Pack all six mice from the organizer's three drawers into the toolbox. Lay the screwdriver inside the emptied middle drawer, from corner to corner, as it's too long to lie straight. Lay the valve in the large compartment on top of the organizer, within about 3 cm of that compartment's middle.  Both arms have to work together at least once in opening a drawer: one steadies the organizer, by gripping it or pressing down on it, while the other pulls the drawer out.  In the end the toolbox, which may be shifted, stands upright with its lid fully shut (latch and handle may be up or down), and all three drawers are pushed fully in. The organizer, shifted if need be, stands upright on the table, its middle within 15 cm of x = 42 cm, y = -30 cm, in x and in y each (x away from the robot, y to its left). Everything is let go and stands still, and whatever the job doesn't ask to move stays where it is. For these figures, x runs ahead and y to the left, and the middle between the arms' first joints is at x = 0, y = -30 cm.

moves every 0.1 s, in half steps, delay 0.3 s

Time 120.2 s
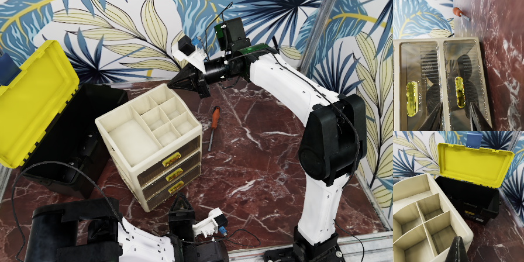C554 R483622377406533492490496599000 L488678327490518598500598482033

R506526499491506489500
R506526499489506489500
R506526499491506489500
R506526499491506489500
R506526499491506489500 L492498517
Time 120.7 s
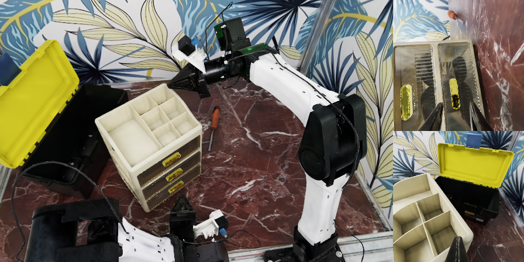C554 R483622377406533492490496599000 L488680327492521597500598479033

R506526499491506489500 L484500534
R506526499491506489500 L483498544
R506526499489506489500 L492490549503502492500
R506526499491506489500 L507480541503504488500
R506526499491506489500 L512478536503506488500
R506526499491506489500 L510480533503504488500
R506526499491506489500 L504484533503504490500
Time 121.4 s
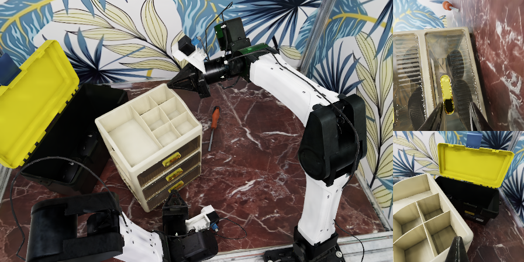C554 R483622377406533492490496599000 L482683332490521597495597478033

R506526499491506489500 L505486525503502492500
R506526499489506489500 L504488519503500492500
R506526499489506489500 L500488516503498494500
R506526499489506489500 L498490514503498494500
R506526499491506489500 L498492514503496494466
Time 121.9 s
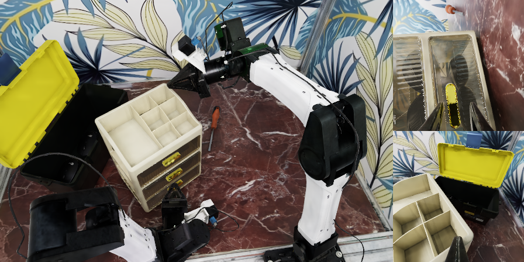C554 R483622377406533492490496599000 L483681336494521597497598478033

R506526499491506489500 L497492512503496494466
R506526499491506489500 L497496510502496498485
R506526499489506489500 L497496508500498500485
R506526499489506489500 L497496508500498502485
R506526499489506489500 L507496493
